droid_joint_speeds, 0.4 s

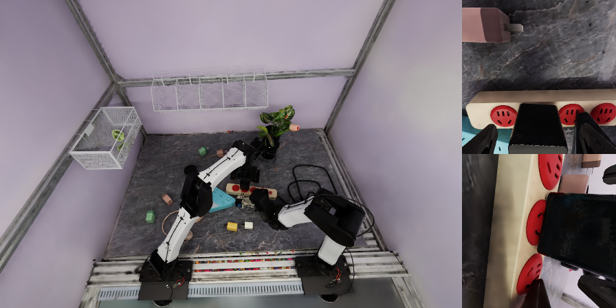R joints 49 100 31 31 35 -66, 320 -84 41, 86 10 -50, 50 7 86, 0. L joints -43 140 134 -81 0 -32, 354 -29 80, 4 -4 -100, -20 -98 3, 78. Camera -111 26 876, 62 1 -78, -3 -100 -3

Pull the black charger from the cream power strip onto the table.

[0.00, 0.00, 0.00, 0.00, 0.00, 0.00, 1.00, 0.00, 0.03, -0.06, 0.07, 0.01, 0.01, 0.16]
